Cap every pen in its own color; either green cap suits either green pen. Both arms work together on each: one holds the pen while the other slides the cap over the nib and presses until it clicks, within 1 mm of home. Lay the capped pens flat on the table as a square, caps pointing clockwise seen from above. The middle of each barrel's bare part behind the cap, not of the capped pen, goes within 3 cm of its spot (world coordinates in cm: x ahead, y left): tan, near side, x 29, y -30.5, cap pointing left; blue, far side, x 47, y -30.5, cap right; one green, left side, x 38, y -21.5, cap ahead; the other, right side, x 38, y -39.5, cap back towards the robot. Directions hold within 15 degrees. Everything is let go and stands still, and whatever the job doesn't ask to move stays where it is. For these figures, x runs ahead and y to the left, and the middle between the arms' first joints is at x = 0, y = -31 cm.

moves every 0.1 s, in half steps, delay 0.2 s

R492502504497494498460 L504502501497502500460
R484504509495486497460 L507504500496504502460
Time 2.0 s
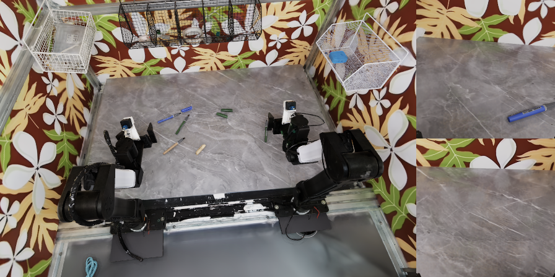C559 R571690395496528596600495506083 L423684378491519598599492510083

R464508521488468489467 L518508503491508503461
R445508533484452484488 L524508504487512505482
R430514541479436478493 L533510508483516507490
R419528536471428475500 L540510513480520508500
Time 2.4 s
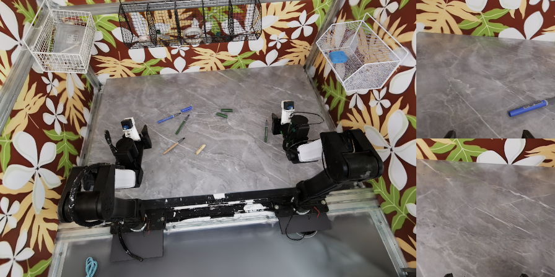C559 R568690397487532594598492516041 L424686377492523597599493509036

R415540528467422474500 L544518511475522507500
R412544521465420473500 L546522508473524508500
R416546515464424475500 L547524506472524509500
R422548507466426476500 L550526505470526511500
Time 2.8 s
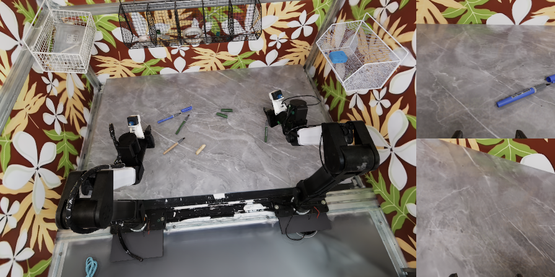C559 R557691406462544581586485549041 L430688379501533594600497501036

R430546500466432479500 L553526505469526510500
R430544495468434480500 L553528505469528510500
R432540489468438483500 L554532503466528510500
R436536487470442484500 L553538501463528511500
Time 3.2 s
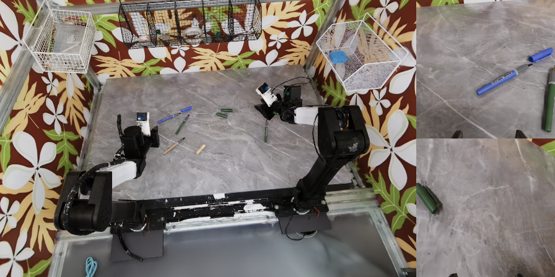C559 R548695413446559560565483574041 L437690381510545589599500488036

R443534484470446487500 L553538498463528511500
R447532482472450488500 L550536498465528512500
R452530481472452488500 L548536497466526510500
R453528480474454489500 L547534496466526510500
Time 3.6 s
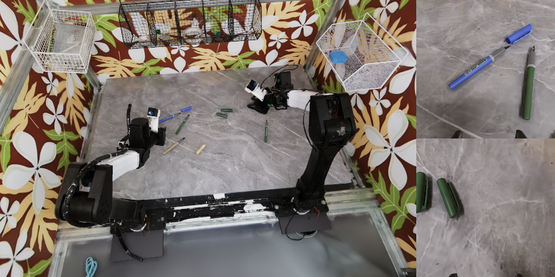C559 R540698417440569540543486589041 L445695382519560578597502475036

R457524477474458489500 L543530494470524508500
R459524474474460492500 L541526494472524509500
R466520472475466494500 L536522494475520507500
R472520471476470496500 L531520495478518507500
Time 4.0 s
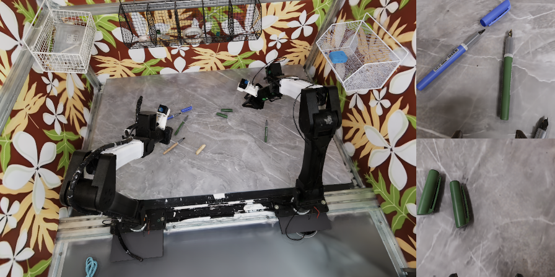C559 R535700419439576524525490596041 L451699383524571566593502464036

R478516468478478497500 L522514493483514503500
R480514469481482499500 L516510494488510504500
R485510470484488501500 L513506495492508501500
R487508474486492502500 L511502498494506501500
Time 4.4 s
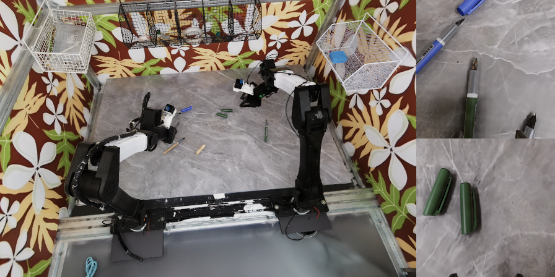C559 R532701419440579514514493599041 L454702382526577558591501458036

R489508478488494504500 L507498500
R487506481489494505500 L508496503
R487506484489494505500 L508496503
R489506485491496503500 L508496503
